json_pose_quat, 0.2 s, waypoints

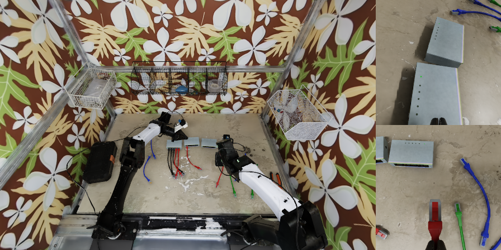R 321 -204 152, 63 -1 -78, -1 -100 1, 6. L 507 0 55, -4 -87 -48, -96 -9 25, 0. Camera -97 -48 886, 65 4 -76, 4 -100 -2
{"right": {"position": [0.321, -0.204, 0.152], "rotation": [0.006, 0.943, -0.004, 0.332], "gripper": 0.006}, "left": {"position": [0.507, 0.000, 0.055], "rotation": [0.415, 0.677, -0.532, 0.293], "gripper": 0.000}}

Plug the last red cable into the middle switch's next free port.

{"right": {"position": [0.333, -0.169, 0.162], "rotation": [0.007, 0.936, -0.016, 0.352], "gripper": 0.000}, "left": {"position": [0.507, 0.000, 0.046], "rotation": [0.417, 0.680, -0.530, 0.288]}}
